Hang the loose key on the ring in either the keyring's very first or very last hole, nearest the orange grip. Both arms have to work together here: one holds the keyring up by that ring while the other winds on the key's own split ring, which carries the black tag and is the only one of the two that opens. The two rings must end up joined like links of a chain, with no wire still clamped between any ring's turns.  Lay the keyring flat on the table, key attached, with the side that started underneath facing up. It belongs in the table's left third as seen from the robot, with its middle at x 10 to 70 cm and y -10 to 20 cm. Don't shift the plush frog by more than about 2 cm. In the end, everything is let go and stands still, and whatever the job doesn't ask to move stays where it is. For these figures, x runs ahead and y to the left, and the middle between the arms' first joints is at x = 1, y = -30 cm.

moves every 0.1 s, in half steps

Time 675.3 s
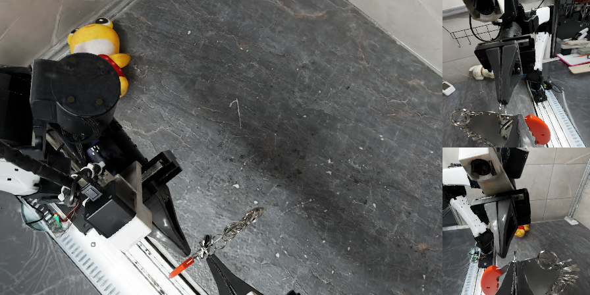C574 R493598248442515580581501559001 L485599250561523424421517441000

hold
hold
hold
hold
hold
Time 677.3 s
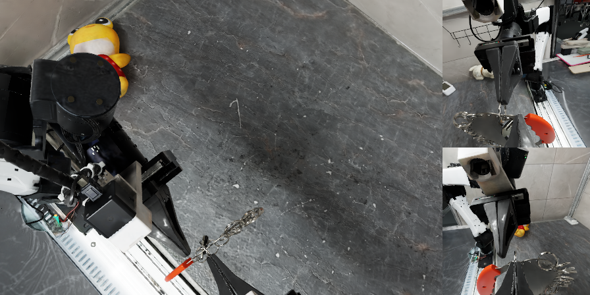C574 R493598248442515580581501558001 L485599250561523424421517441000

hold
hold
hold
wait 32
R504508507500500500490 L497508523503500500514
R509516517 L493518547504500501510
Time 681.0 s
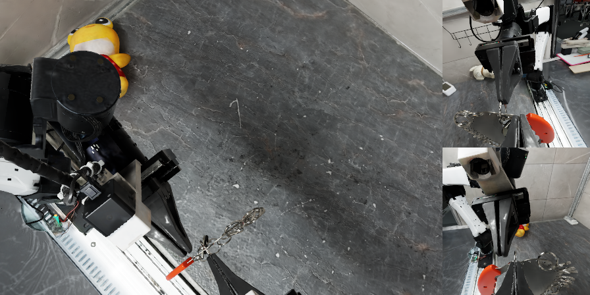C574 R493599249442515580581502558001 L485599252562523425422518441008

R513522524 L492526562500498503513
R511526525 L488534561494502506506
R510530524 L496548544484504507511
R509530523504496499500 L506562534477502511507
R510526521504494499500 L514578523472500514509
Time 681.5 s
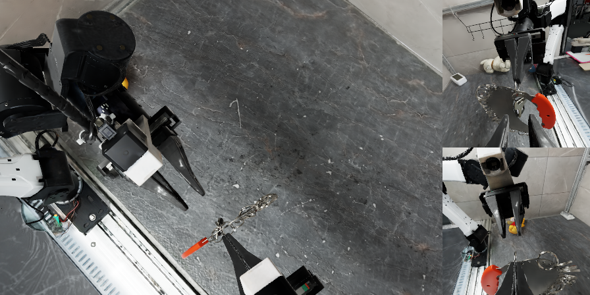C574 R497604254444517581583503556001 L487606265566521428425514435025

R509524520507494499500 L520574523470498513505
R510526518507494499500 L518570521468496510508
R509528517506494500500 L516568518466494509506
R511528517506494500500 L504570513465494510508
R513528515506494500500 L497566509466494509506
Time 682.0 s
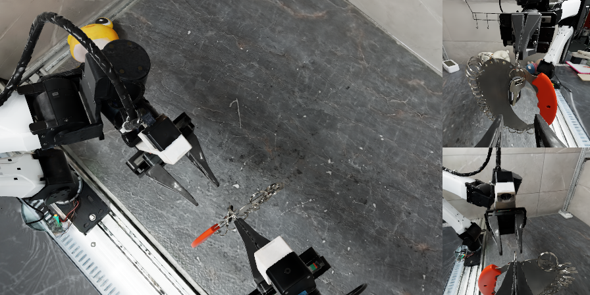C574 R500609258445517582583503556001 L490620268568514428428496431037

R511528511506492500500 L487558504468494507508
R509524508506492500500 L482548502472496506506
R504520504506492500500 L479536499476498504500
R500514500506492500500 L484520499484498501500
R499514499506494500500 L484518496486500503505
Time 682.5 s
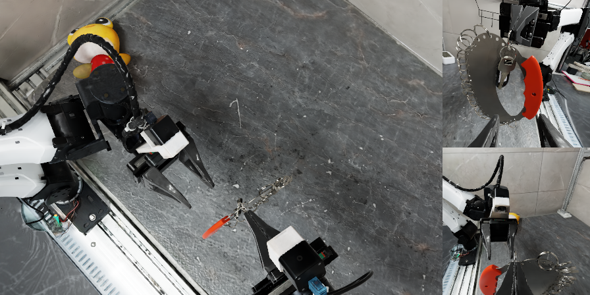C574 R504612261444516582583502556001 L487630269570504429430482430046

R500516500504494499500 L483520494487500504505
R500518500 L482528496487498507500
R501520501 L482530496489498509500
R501520499 L483528497489498509500
R501520499 L483526497490498507500
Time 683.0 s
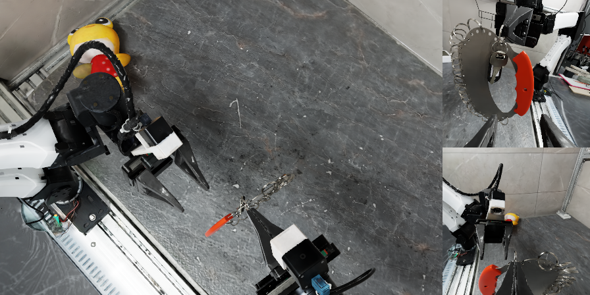C574 R505613261444515581583501556001 L485632268570501429431478431050

R501520499 L484528496490498507500
R499518499 L486526497490498507500
R497516497 L489522497493498507500
R496514496 L493518499493498507500
R496514496 L494516500496498507500
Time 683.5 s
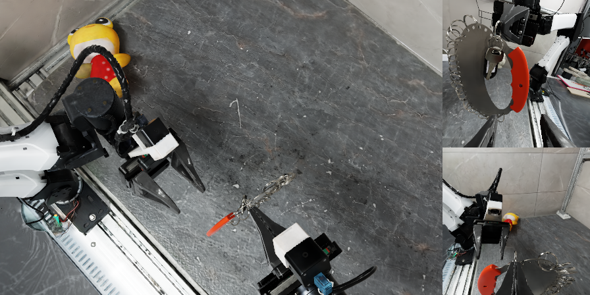C574 R505614262444515581582501557001 L483633268570500429431476432050

R496514496 L494516500496498507500
R496514496 L494518500496498507500
R496514496 L496518499496498507500
R497508497 L496514499497498506500
L500506500
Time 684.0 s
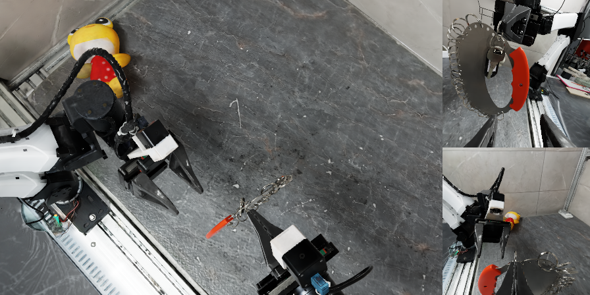C574 R505616261442515580581501558001 L483635268570500429432474432050

hold
hold
hold
hold
hold
